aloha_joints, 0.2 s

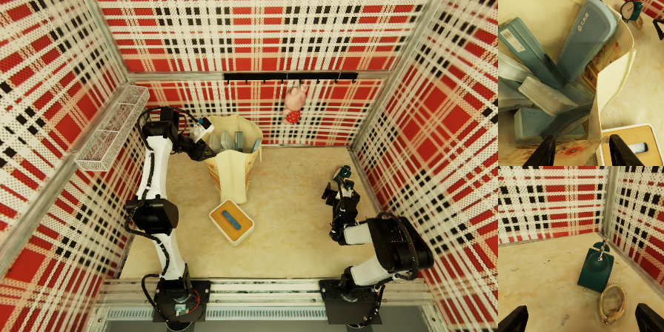R joints 3 90 16 65 20 3, 376 -346 128, 94 -31 -15, -31 -95 1, 89. L joints 2 114 131 -83 43 44, 430 210 311, 32 -67 -67, -81 -56 17, 43. Camera -118 57 886, 63 0 -77, 0 -100 -1
[0.041, 1.990, 2.292, -1.441, 0.755, 0.766, 0.49, 0.058, 1.566, 0.277, 1.139, 0.352, 0.055, 1.00]

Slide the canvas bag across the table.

[0.039, 1.997, 2.316, -1.484, 0.794, 0.777, 0.47, 0.058, 1.566, 0.277, 1.139, 0.352, 0.055, 1.00]
